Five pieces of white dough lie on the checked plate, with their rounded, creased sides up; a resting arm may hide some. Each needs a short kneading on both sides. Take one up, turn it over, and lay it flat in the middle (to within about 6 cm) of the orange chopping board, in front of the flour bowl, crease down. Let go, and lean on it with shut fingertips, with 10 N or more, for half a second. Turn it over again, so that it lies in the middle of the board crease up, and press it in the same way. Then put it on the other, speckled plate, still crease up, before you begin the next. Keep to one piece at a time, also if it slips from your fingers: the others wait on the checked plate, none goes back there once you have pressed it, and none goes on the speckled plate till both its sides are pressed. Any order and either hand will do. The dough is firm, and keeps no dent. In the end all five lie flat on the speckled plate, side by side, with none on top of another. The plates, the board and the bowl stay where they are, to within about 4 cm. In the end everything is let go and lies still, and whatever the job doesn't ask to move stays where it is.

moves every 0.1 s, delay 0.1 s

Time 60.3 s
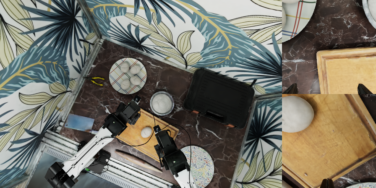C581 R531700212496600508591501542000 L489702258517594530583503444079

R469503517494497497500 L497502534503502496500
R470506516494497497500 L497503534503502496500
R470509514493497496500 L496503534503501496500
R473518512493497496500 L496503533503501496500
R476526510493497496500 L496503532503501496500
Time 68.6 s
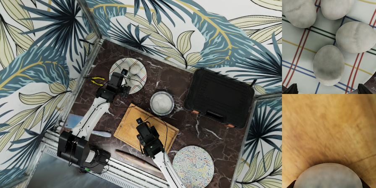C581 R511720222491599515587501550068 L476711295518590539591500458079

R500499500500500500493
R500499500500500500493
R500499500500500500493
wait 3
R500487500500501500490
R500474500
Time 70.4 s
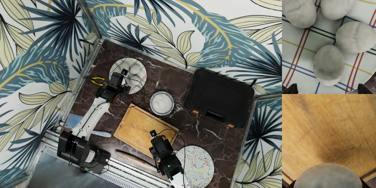C581 R530709204494599512590500544068 L476711295518590539591500458079

R528490476503501502490
R528492476503501502490
R528493475503500502490
R528494474503500502490
R528495473
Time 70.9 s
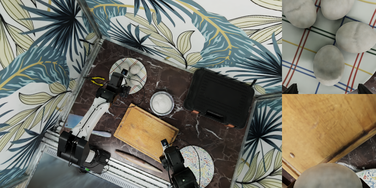C581 R543707194495599514591499541068 L476711295518590539591500458079

R528496473501500502490
R527497472
R527499471
R527500469500499502490
R526501468
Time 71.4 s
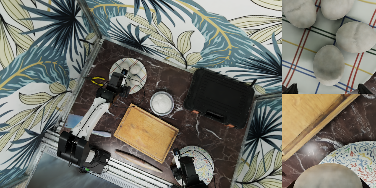C581 R558707182495599516593498537068 L476711295518590539591500458079

R526501469
R525502469499497502490
R525504469499497502490
R524505468499497502490
R524506468499496502490
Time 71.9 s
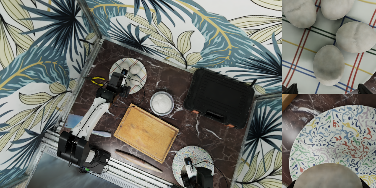C581 R571707171497599517595497532068 L476711295518590539591500458079

R523507468499495503490
R522509469499494503490
R520510470500493503490
R517513473501492503490
R514515478501491503490
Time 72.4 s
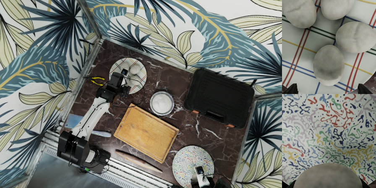C581 R583710159498599515597498526068 L476711295518590539591500458079

R507513485502490503490
R500515495503490503490
R497516502504491503490
R496517506504493502490
R496511507504496502490
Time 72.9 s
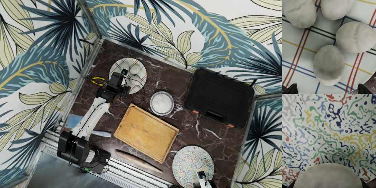C581 R587717152496599513595499532068 L476711295518590539591500458079

R498508507504497501490
R498507507504498502490
R497509506504499502490
R495510505503499503490
R495510505503499502490
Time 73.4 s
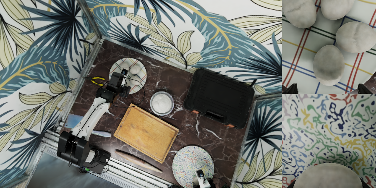C581 R587720153497599514595498533068 L476711295518590539591500458079

R496509506503499502490
R496506505503499502490
R497503505503499502490
R496502505503499502490
R496501504503499503490
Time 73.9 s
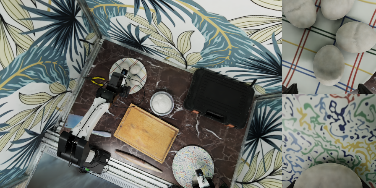C581 R588723153497599515594498533067 L476711295518590539591500458079

R495502503503499503490
R494501503503499503490
R495501503502499502490
R497500503
R499499502
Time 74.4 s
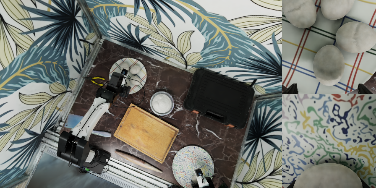C581 R587723154495599516594499533067 L476711295518590539591500458079

hold
hold
hold
hold
R500500500500500500524 L502504502
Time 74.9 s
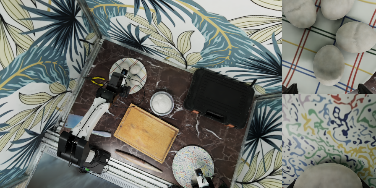C581 R587723154495598517594499533067 L476711295518590539591500458079

R500500500500500500524 L504508504
R500490499500500500517 L505511506
R500490499 L505511506
R500491499 L504512505
R501494499 L504512504
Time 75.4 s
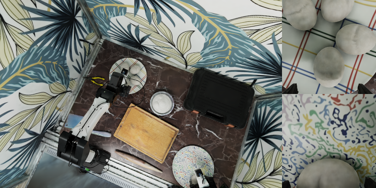C581 R587722154496598518594498533090 L477711295519590540591500458079

R500496499 L504512503
R501496500 L504513502
R501496500 L503512503
R502497500 L502510502
L502504502
